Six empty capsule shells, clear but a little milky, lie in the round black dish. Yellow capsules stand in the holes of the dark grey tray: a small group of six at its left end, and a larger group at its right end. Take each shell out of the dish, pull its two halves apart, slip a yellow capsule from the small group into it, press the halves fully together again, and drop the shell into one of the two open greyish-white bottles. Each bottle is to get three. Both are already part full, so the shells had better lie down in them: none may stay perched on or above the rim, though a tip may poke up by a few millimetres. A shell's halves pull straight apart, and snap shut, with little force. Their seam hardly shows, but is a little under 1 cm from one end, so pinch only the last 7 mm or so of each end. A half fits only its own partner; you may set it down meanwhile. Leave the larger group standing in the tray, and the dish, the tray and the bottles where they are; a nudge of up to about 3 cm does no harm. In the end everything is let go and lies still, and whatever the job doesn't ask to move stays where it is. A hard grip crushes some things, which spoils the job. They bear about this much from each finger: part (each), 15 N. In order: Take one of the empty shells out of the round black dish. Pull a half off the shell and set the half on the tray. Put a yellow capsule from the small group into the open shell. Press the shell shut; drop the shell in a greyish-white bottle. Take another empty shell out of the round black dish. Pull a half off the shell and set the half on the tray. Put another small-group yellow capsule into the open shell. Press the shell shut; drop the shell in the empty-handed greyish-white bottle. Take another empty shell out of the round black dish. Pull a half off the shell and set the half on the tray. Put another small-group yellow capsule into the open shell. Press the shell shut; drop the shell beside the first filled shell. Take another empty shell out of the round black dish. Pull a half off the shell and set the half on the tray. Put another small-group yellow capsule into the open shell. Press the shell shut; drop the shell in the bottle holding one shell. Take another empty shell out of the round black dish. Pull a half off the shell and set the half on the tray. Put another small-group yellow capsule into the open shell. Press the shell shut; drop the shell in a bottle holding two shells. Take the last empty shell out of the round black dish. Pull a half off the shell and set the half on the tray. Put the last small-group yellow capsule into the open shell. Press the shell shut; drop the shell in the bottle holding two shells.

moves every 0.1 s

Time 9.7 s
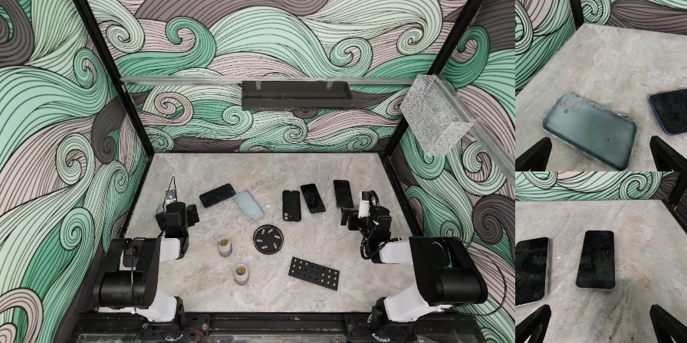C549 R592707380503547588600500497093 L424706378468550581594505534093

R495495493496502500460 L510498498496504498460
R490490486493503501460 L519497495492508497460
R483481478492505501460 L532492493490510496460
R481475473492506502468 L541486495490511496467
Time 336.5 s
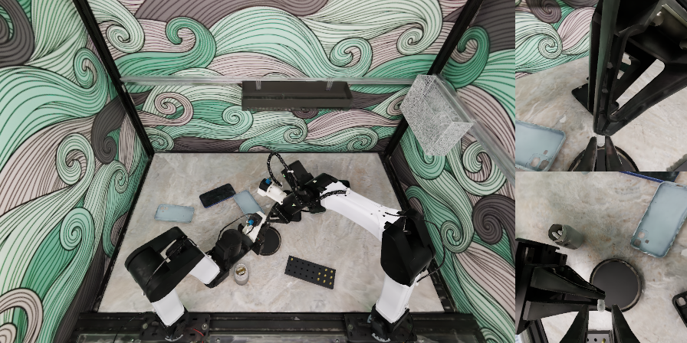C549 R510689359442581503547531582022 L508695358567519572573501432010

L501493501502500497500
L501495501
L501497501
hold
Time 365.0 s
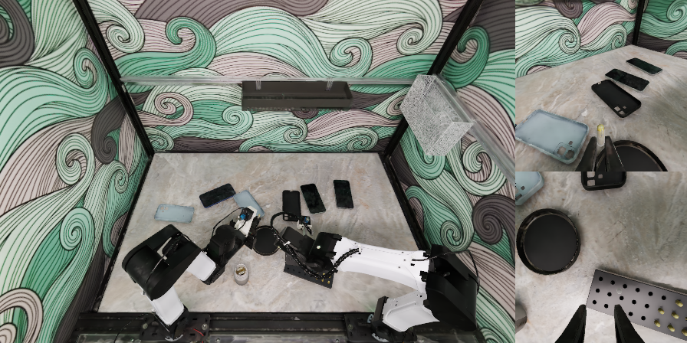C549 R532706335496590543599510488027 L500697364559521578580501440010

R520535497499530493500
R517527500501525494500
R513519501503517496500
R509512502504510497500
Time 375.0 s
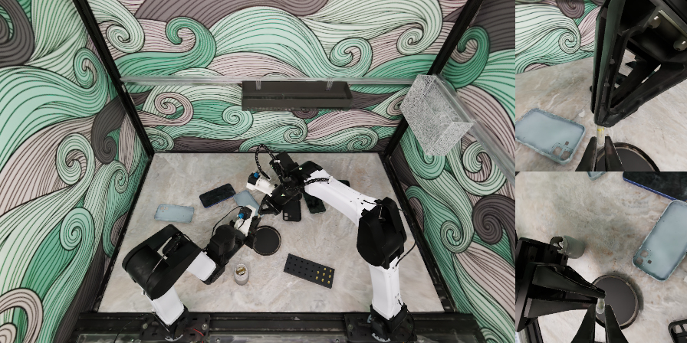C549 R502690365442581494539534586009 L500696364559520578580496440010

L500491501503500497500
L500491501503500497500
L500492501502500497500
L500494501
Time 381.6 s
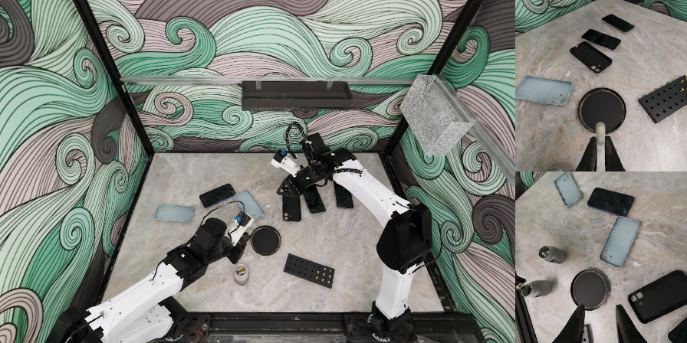C549 R519674377438578513552528581029 L492688342560559555567501426010

R502473502508500505500 L474543441473513531500
R501473502508500505500 L474539445475512529500
R501474502507500505500 L475535453479509525500
R501475502507500505500 L476534462481508524500
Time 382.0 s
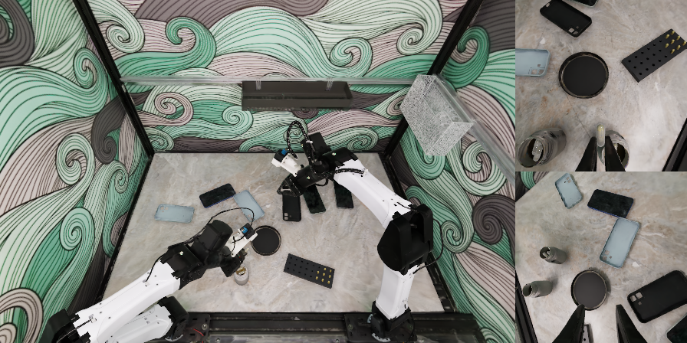C549 R519673377438577514552527581029 L489693330552577538558500419010

R501477502507500504500 L478534468483507523500
R500483503505500504500 L480533473484506523500
R499493503503500502500 L482529476487505520500
R499500503 L483527481487506520500
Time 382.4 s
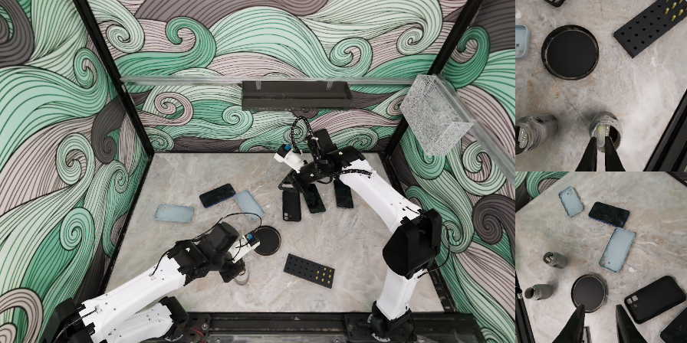C549 R519667377435574519551524582029 L488697325543586528553501415010

R498502501 L483526485487506521500
R499503500 L484526487487507523500
R499503500 L484523486488506520500
R499503500 L483522485487507523500
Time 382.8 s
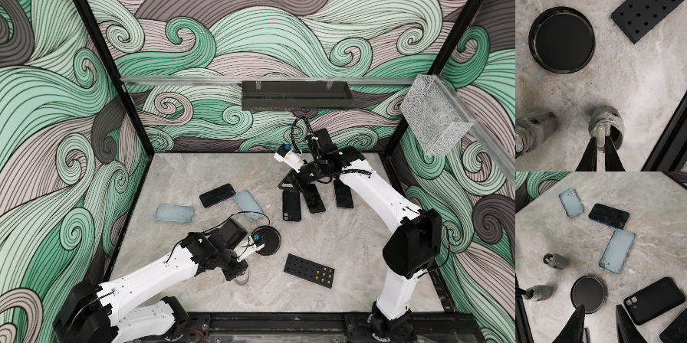C549 R519667377435574519551524583029 L488700325534592521548502412010

R499503500 L483521485486508526500
R500503500 L483519485487507523500
R500503500 L480518483489505518500
R500503500 L476516482491502515500
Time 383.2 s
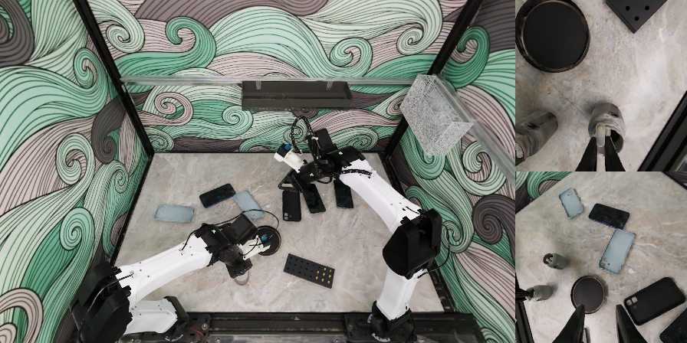C549 R519667377435574519551524583029 L489702326524596515543503410010

R500503500 L478515483492502513500
R500503500 L480514484492501512500
R500503500 L481513484492501511500
R500503500 L483512485492501510500
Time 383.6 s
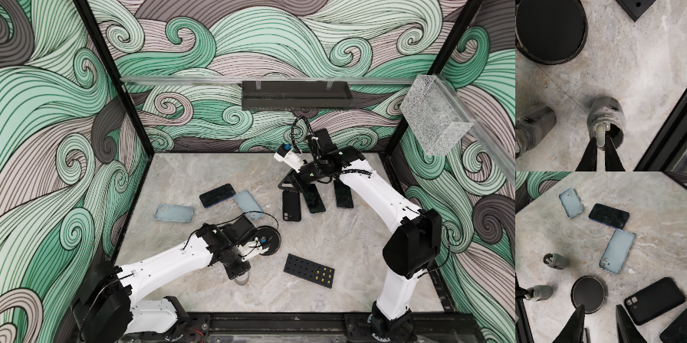C549 R519667377435574519551524583029 L487703324520597513542503409010

R500503500 L486510487494501508500
R500503500 L489507491495500506500
R500503500 L493504494497500503500
R500503500 L495503496
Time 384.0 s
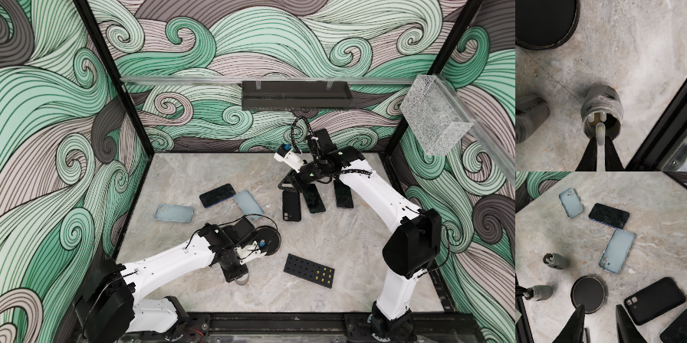C549 R519667377435574519551524583029 L484705322515599508542502409010

R500502500 L498502498
L499502499
hold
hold
hold
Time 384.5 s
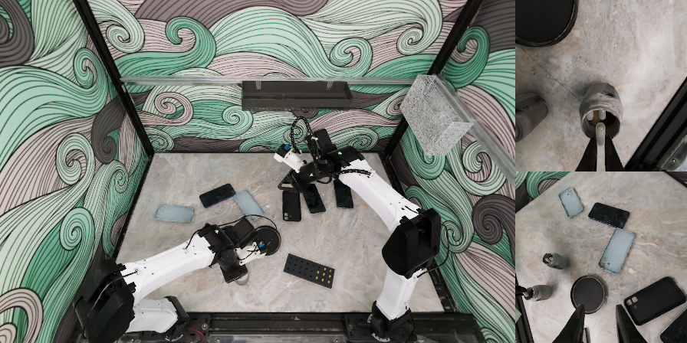C549 R519667378435574519551524583029 L484705321514599508541501409010

hold
hold
hold
L501499501501500500513
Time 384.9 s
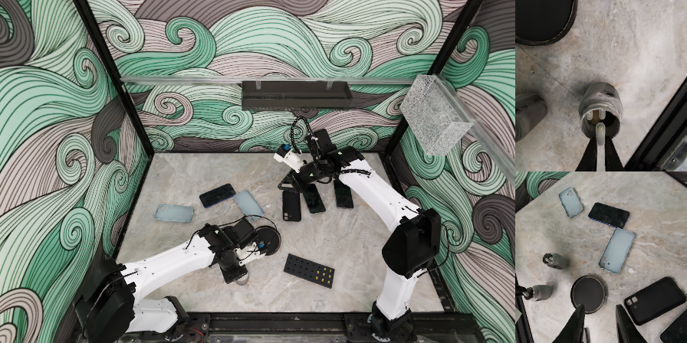C549 R519667378435574519551524583029 L484705321514599507541501409012

L501499501501500500513
L501499501500500500508
hold
hold
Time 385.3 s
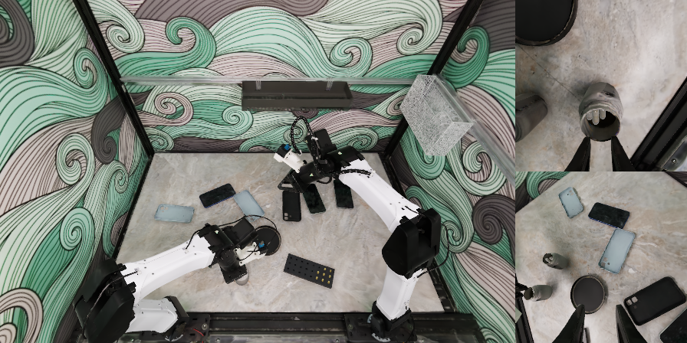C549 R519667378435574519551524583029 L484705321514599508541501409021

hold
L502492502503500497500
L503485503505500494500
L503475503505500494500
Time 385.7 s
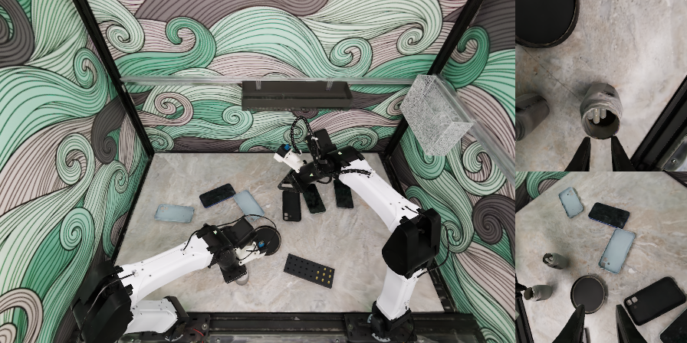C549 R519667378435574519551524583029 L484703321516598510542502409021

L502469502504500496500
L490468508
L478470514
L473477513
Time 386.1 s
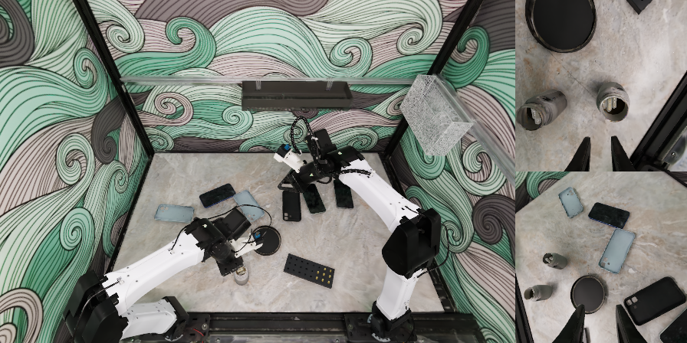C549 R519667378435574519551524583029 L482696325518597513543504410021

L469483512
L469487512498505499500
L466489516499504499500
L467489517500506498500
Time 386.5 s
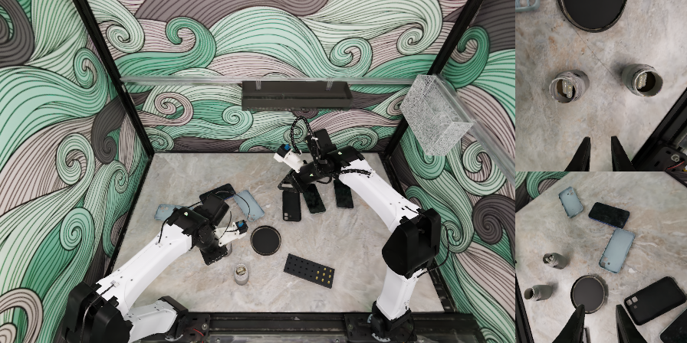C549 R519668377435574519551524583029 L469693332516598513547504412021

L470490517500507498500
L473491516500507497500
L483493511499508497500
L487494508499508497500
